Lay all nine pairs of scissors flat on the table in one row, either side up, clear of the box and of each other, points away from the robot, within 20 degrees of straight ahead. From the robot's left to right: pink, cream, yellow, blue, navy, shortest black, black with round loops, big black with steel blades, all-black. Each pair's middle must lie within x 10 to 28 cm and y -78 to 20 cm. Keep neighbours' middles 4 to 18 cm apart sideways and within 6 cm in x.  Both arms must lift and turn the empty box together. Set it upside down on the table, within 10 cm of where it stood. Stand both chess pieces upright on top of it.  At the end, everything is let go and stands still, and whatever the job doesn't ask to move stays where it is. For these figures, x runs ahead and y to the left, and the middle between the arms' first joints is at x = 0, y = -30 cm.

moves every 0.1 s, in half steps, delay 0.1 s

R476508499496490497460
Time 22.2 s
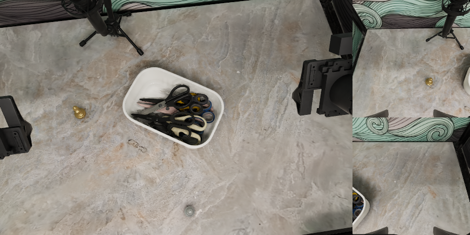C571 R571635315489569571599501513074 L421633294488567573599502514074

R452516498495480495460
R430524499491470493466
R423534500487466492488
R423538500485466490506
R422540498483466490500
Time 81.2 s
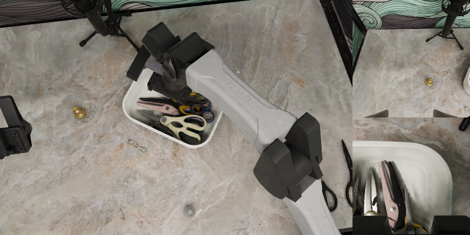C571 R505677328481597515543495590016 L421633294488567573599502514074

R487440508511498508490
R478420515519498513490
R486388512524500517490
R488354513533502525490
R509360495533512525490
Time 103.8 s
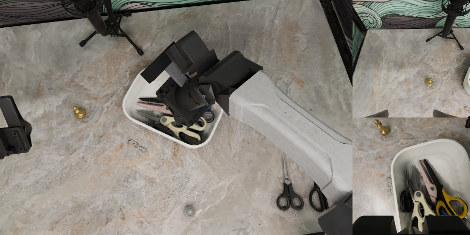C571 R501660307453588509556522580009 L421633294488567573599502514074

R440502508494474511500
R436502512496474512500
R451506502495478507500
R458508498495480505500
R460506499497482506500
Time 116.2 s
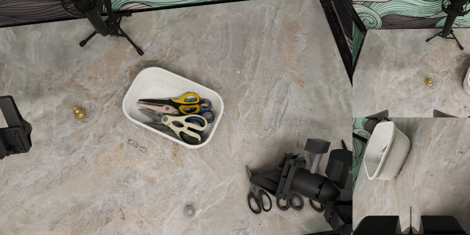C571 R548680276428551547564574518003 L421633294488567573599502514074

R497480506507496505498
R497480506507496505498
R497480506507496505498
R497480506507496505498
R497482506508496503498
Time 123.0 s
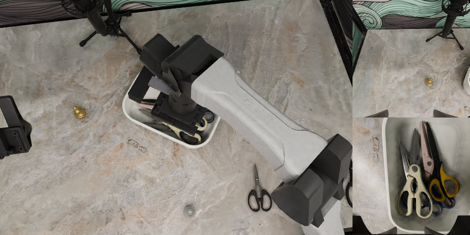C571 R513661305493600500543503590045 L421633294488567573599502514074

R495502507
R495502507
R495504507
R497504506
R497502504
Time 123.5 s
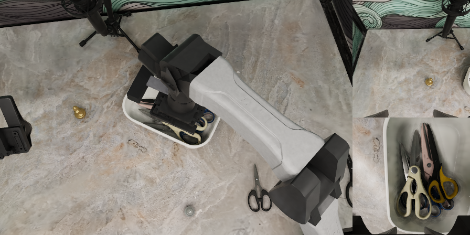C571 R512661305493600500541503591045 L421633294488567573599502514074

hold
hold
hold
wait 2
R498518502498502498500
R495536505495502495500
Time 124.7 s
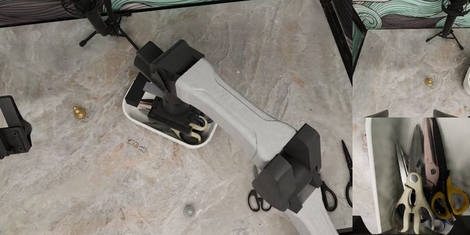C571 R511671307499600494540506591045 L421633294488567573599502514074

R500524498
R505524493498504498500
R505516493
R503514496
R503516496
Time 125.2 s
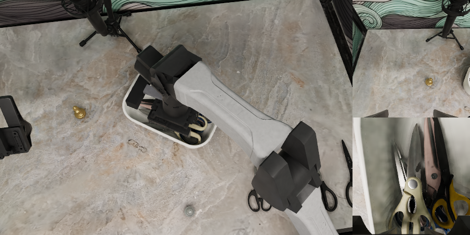C571 R511675307499600494540506591045 L421633294488567573599502514074

R503512496
R501510496
R500510498
R500510498
R500510498
R500510498
R500510498
R500510498
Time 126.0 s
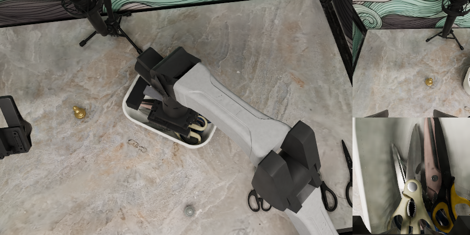C571 R510677307498600495540506591045 L421633294488567573599502514074

R503508496
R503508496
R502504498
R502504498
hold
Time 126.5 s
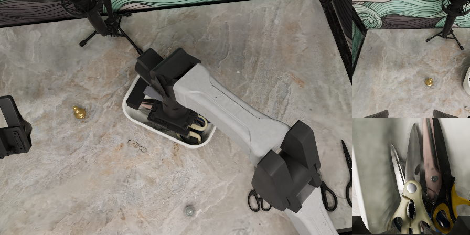C571 R510678307498600495542506591045 L421633294488567573599502514074

R500500498500500500460
R498498500500500500460
R500498500500500500470
R500498502500498500471
R500498502500498500471
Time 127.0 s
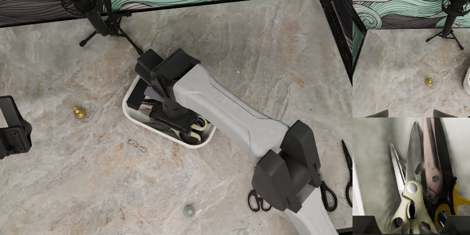C571 R510678307499600494542506590030 L421633294488567573599502514074

R500498502500498500471
hold
hold
R497498504
R497498504
R498498502
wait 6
R495482507502500502490
R492466511503500504490
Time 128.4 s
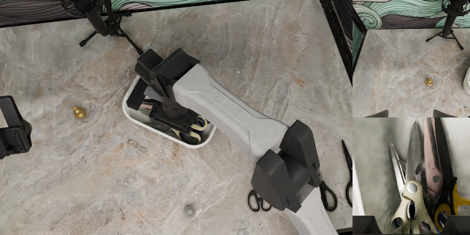C571 R510678307499600494542506591030 L421633294488567573599502514074

R490438517511500510490
R489416519516502514490
R492392511522502519490
R491364507529504526490
R476372483527512528490
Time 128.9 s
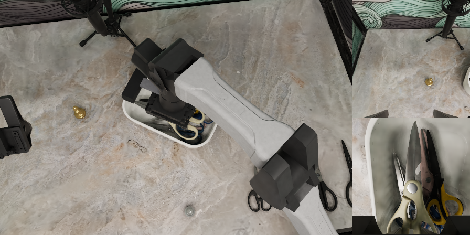C571 R508670310494600499540503591030 L421633294488567573599502514074

R461392461521522525490
R450434439510530517490
R448476422499534510490
R448494422495538507490
R451490427495542509490
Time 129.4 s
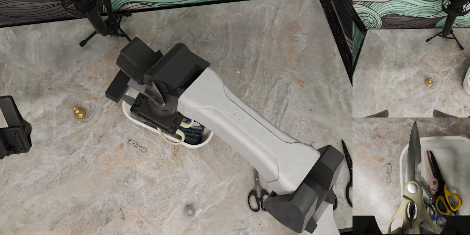C571 R499657302483598508548501587030 L421633294488567573599502514074

R451482431498542512490
R453480429499544510490
R453480427499542510490
R451480431498544512490
R450486433498542512490
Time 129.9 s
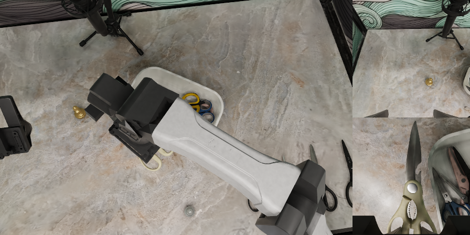C571 R487661288483598508564505576030 L421633294488567573599502514074

R452490433496544512490
R452496433496542512490
R454500433496542512490
R454502435497542510490
R454502435495542509490
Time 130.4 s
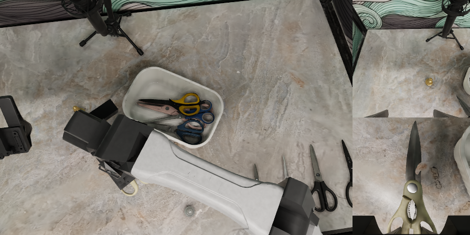C571 R476664275480597510578510562030 L421633294488567573599502514074

R452506437495542509490
R452516437495542507490
R452526437493542505490
R452536437494542503490
R452540439492542503490
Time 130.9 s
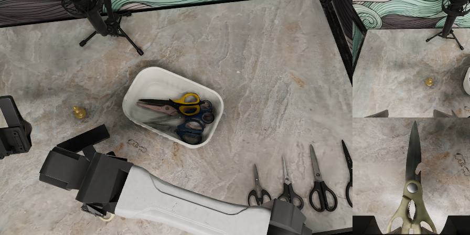C571 R465666261475596512587517546030 L421633294488567573599502514074

R447534441493542505490
R443526442495540507490
R441518446495540509490
R452506465497532510490
R459506472499530510490
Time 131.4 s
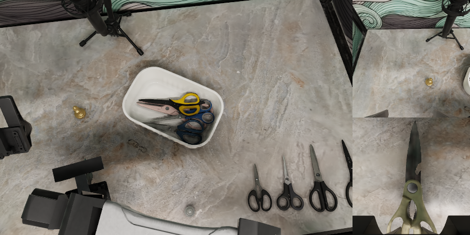C571 R456675248478597512594518528030 L421633294488567573599502514074

R463506477499526510490
R464508481499526508490
R468508480499522508490
R476512485499518506490
R483510492499514506490
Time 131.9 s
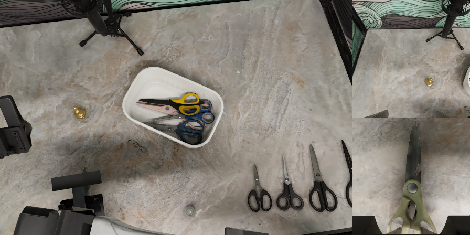C571 R451678243477596514596521517030 L421633294488567573599502514074

R488514496499510504490
R494518499500510502490
R500526498500508498490
R505532495501508496490
R505530495501508496490
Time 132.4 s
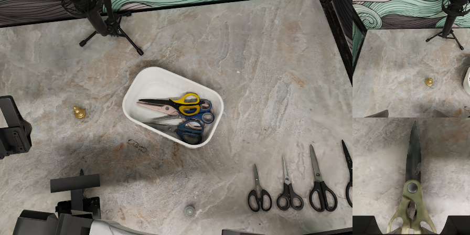C571 R448679243473595514596525514030 L421633294488567573599502514074

R507522495501506496490
R506516497500506498490
R504514497500506498490
R506512497500506498490
R506508497500506498490
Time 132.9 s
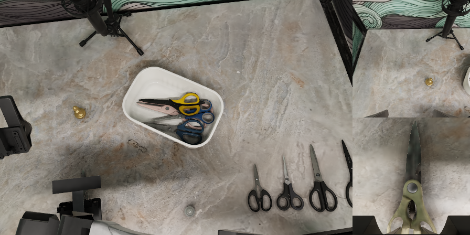C571 R448682242474595515596524514030 L421633294488567573599502514074

R504506497
hold
R500494500
R500494500
R500494502
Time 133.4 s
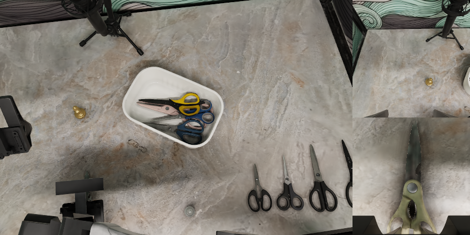C571 R449683242476596515597523511030 L421633294488567573599502514074

R498492502
R498492502
R498492502
R498492500
R498492500
R498492500
R500494502
R498494500
R498494500
R500494500
R500494502
R500494500
R500494500
R500494500
R500494500
R496498501
R494502501500504500490
R494502501500504500517
R494502501500504502517
R494502501500502500516
R494502501
R492490501
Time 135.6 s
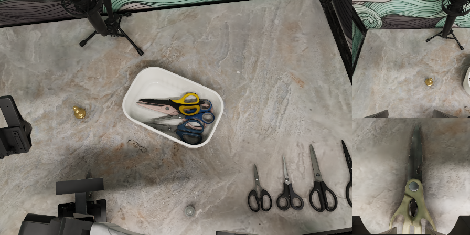C571 R449683242475596516597523511046 L421633294488567573599502514074

R490478501
R486466502
R492466501
R495464509501500504500
R499468520503498510500
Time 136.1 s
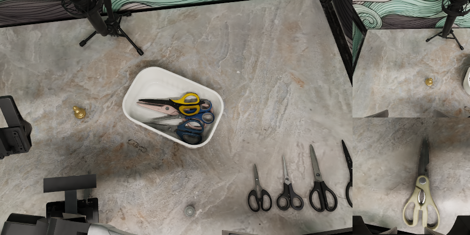C571 R447669242471594516596527511045 L421633294488567573599502514074

R523482537504490503500
R541472556506482499500
R549476575508476497500
R552488580509470493500
R555502572508466489500
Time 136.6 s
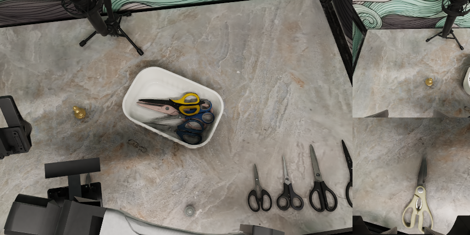C571 R451662251467592519594530518045 L421633294488567573599502514074

R554508564508464489500
R555506560506462489487
R552500561507462491487
R554496564507462491495
R556498564507462491505
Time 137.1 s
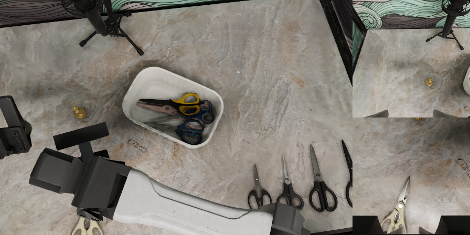C571 R460661266468593520590523537030 L421633294488567573599502514074

R554500562505462491500
R556502562506462489500
R557504560506462489500
R557502560506462489500
R556502562505462491500
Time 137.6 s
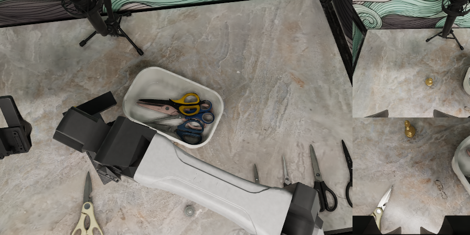C571 R470658281469593520582516554031 L421633294488567573599502514074

R556502562505462493500
R556504564505462493500
R556508562505462493500
R554514562505462495500
R555518560503462494500
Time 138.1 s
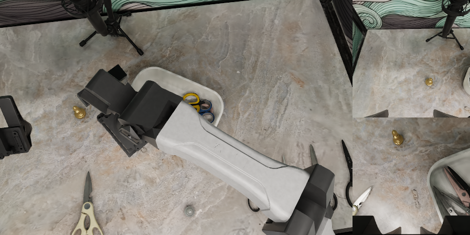C571 R480657295469593520571509570031 L421633294488567573599502514074

R550518563505462495500
R548518563504462497500
R546520565504462497500
R546522565504462497500
R531522542502470498500
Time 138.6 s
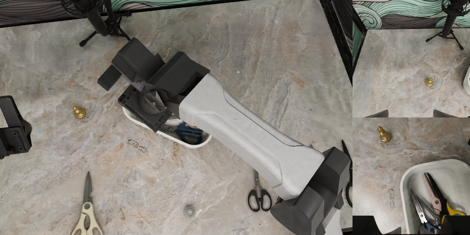C571 R490658309467593519557503582031 L421633294488567573599502514074

R525524540500472498500
R520526535500474498500
R521526537498476498500
R518526533498482498500
R514528530496484497500
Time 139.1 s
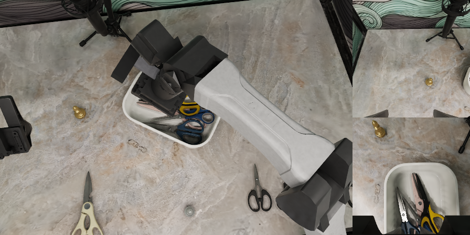C571 R496657317465592519545499589031 L421633294488567573599502514074

R511536522494484497500
R509538521494486497500
R510542519493488495500
R510542519493488495500
R508542519492488497500
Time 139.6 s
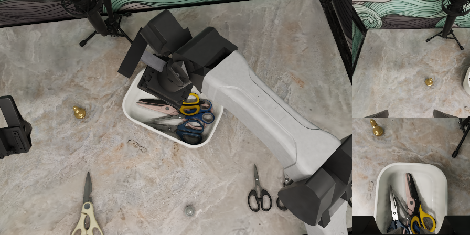C571 R499656321464591519539496592031 L421633294488567573599502514074

R510542519490490497500
R508542517490492497500
R505542511490494497500
R501542504490494497500
R498540502490496497500
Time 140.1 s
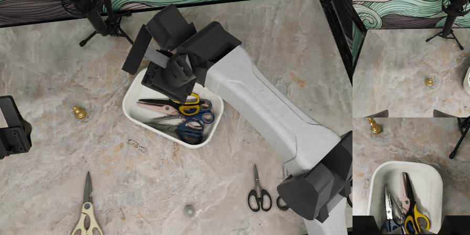C571 R500656323463591519536495593031 L421633294488567573599502514074

R500540502490496497500
R500540502490498497500
R500536502490498497500
R502524502494498497500
R500506502
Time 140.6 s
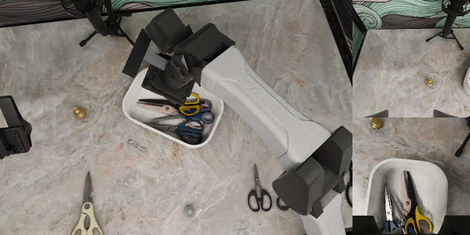C571 R500661323465592515534498594031 L421633294488567573599502514074

R498494502
R498494502
hold
hold
hold
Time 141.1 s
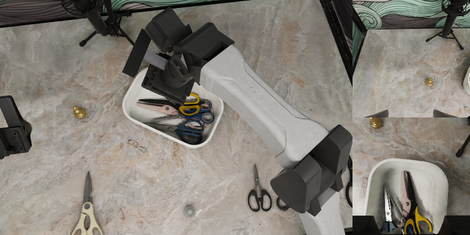C571 R500661324464592514534498594031 L421633294488567573599502514074

R520504501497490494493
R538508503496480487493
R545512512496470483500
R544518516498464482500
R528530514500460484500
R517540508500458484500
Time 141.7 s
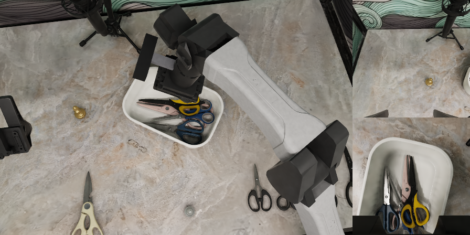C571 R508663323472596505521501598024 L421633294488567573599502514074

R509548505500458482500
R508552503501460480500
R503536504504470484500
R501530504504480488500
R500526500503488492500
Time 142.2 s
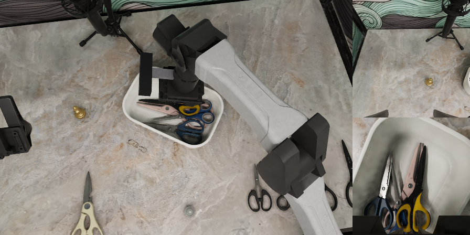C571 R510671324480598497499503600024 L421633294488567573599502514074

R501530496501494492500
R501534494499496492500
R501534494499496492500
R501536494499496492500
R501538494499498492500
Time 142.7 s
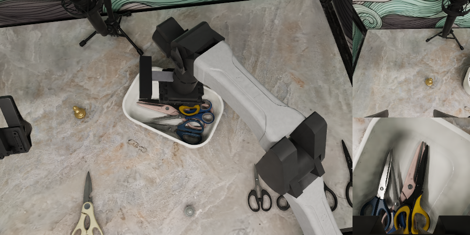C571 R510674325480598497496503600024 L421633294488567573599502514074

R501534492499498492500
R499530494499498492500
R499528496499498492500
R498526498501498492500
R496518497501498494500
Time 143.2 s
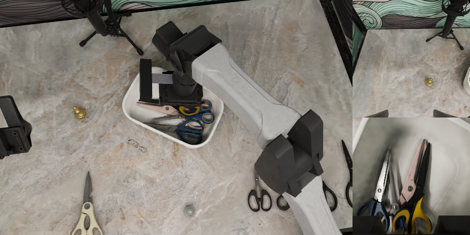C571 R510677324481598495496504600024 L421633294488567573599502514074

R496510499503498494500
R496508499
R496508499
R496506499
R496506499
